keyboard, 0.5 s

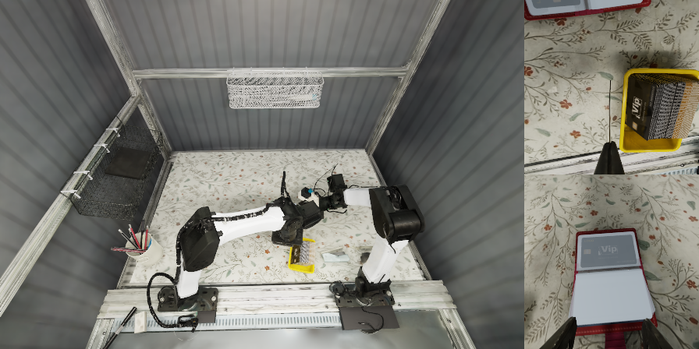R 164 819 482, -80 59 11, 15 2 99, 53. L 83 765 315, 6 99 9, 98 -5 -17, 0. Camera 876, -1 77 64, 100 1 0

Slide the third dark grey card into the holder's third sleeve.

R> a5 f8 w2 q3 j3 x1 L> a26 f8 w54 k3 q2 l19 x1
